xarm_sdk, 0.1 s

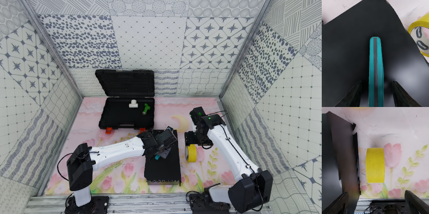R 242 -243 181, 12 0 -99, -1 -100 0, 79. L 240 -75 131, 36 -24 -90, -55 -84 1, 45. Camera -89 -39 894, 63 -3 -78, -3 -100 2
right.set_servo_cartesian([242.1, -243.3, 181.2, -179.8, -6.7, -0.4])
right.set_gripper_position(773)
left.set_servo_cartesian([239.6, -75.3, 130.9, 179.6, -25.8, -33.1])
left.set_gripper_position(437)

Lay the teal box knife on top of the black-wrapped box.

right.set_servo_cartesian([242.1, -243.3, 181.2, -179.8, -6.8, -0.4])
right.set_gripper_position(781)
left.set_servo_cartesian([249.0, -61.3, 186.0, 184.1, -26.3, -35.4])
left.set_gripper_position(445)
